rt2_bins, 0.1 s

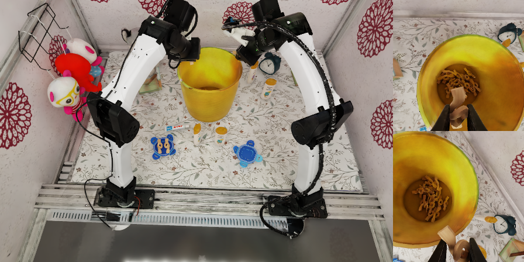R 433 -81 300, 49 34 -80, 79 -56 25, 23. L 432 88 290, 54 -26 -80, -15 -97 21, 19. Camera -190 34 873, 49 3 -87, 5 -100 -1

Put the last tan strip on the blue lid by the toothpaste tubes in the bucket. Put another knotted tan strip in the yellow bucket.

0 127 132 125 130 130 128 216 127 126 123 130 130 127 228
